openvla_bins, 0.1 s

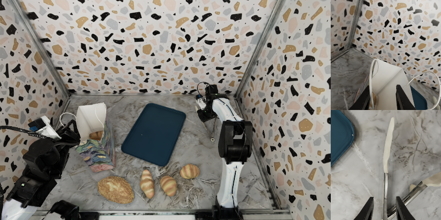R 221 45 1010, -4 37 93, 92 -35 18, 34. L -362 58 670, -12 -66 74, 88 -41 -23, 34. Camera 879, 1 -65 -76

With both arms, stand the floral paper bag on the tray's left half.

129 132 134 128 128 128 90 128 135 121 128 128 128 97
